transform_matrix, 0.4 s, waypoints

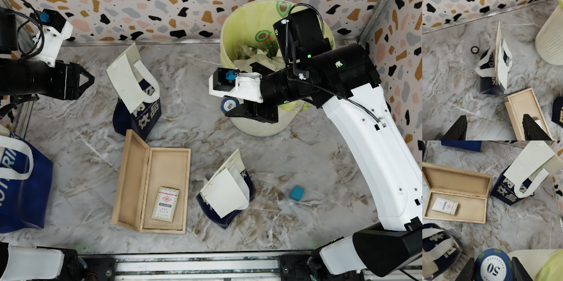R 298 -80 321, 16 70 -70, 98 -1 21, 38. L 363 231 333, 56 -30 -77, -35 -93 11, 56. Camera -21 -40 843, 42 0 -91, -2 -100 -1
right matrix: -0.138 0.977 0.163 0.298 0.718 -0.015 0.695 -0.080 0.682 0.214 -0.700 0.321; gripper: 0.038
left matrix: 0.750 -0.347 0.563 0.363 -0.202 -0.931 -0.304 0.231 0.629 0.114 -0.769 0.333; gripper: 0.056

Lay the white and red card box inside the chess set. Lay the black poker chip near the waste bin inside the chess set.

right matrix: -0.326 0.943 -0.068 0.294 0.726 0.295 0.622 -0.010 0.606 0.153 -0.780 0.267; gripper: 0.034
left matrix: 0.573 -0.523 0.631 0.448 -0.275 -0.848 -0.454 0.290 0.772 0.087 -0.630 0.345
